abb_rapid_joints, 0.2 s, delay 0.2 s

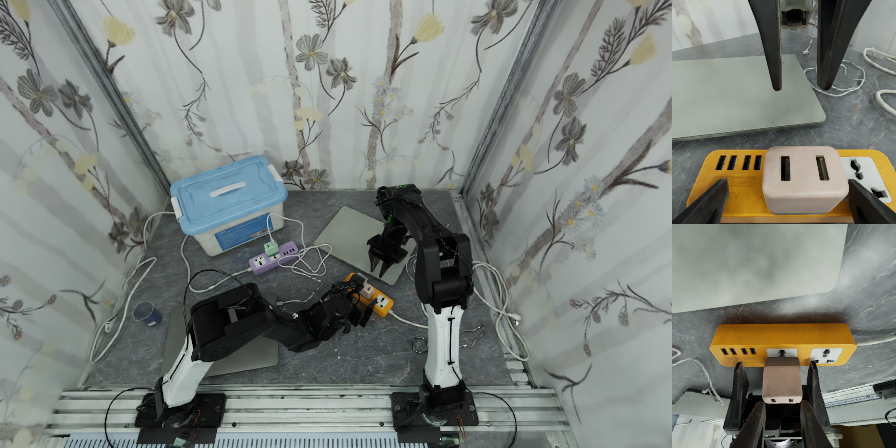R joints 10 122 106 -89 -18 48, 334 -191 105, -33 26 -91, -65 -76 1, 24. L joints -63 125 57 45 -23 -9, 294 -147 42, 71 -60 -36, -64 -76 0, 83. Camera -127 -68 887, 63 0 -78, 0 -100 0
T_ROB_R: MoveAbsJ [9.7,122.2,105.7,-89.2,-17.7,47.8], vmax, fine, tool0;
T_ROB_R: g_MoveTo 24.0;
T_ROB_L: MoveAbsJ [-63.1,125.1,57.5,45.0,-23.3,-9.2], vmax, fine, tool0;
T_ROB_L: g_MoveTo 83.2;

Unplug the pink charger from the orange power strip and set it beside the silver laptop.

T_ROB_R: MoveAbsJ [9.7,122.4,106.0,-89.2,-17.7,47.8], vmax, fine, tool0;
T_ROB_R: g_MoveTo 27.9;
T_ROB_L: MoveAbsJ [-63.1,125.0,57.1,42.4,-23.1,-9.7], vmax, fine, tool0;
T_ROB_L: g_MoveTo 83.6;
